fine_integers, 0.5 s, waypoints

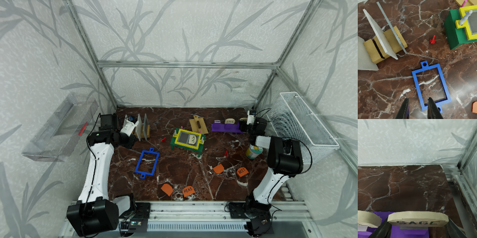R 510 -396 110, 91 -4 -41, -4 -100 1, 63. L 290 294 233, 51 -25 -82, -44 -90 0, 22. Camera -115 62 886, 64 -1 -77, 0 -100 1
51012,-39560,10958,26174,-431,16879,6315,29002,29427,23265,28013,-6529,8819,2190

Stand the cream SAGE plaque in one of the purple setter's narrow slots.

51395,-39226,10529,26120,-533,16884,2316,28993,29399,23268,27996,-6531,8821,2242
